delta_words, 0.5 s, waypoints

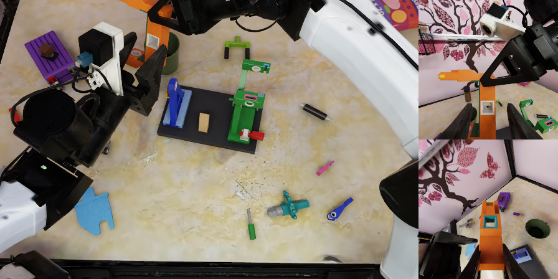R -75 400 391, -87 45 20, 41 44 80, 28. L -102 423 341, 46 -8 88, 89 1 -46, 50. Camera 712, -1 91 41, 100 1 0

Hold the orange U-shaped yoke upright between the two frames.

R right 1 up 2 tipaway 0 close 28 L right 5 up 1 away 17 tipnear 1 open 1
